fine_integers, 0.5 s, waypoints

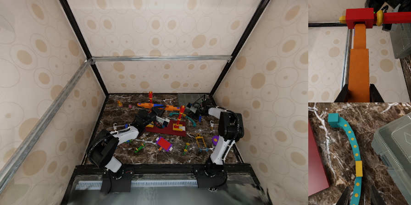R 433 -257 63, 38 52 -76, 84 -53 6, 25. L 345 -10 275, 60 -80 4, 6 -1 -100, 26. Camera -126 71 897, 65 -2 -76, -2 -100 0
43322,-25717,6286,-23592,-13336,-9104,2518,34514,-1014,27492,-5658,18024,-18599,2647

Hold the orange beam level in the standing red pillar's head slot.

43302,-25717,6287,-23591,-13339,-9099,2552,34361,-816,27535,-5669,18125,-18509,1399
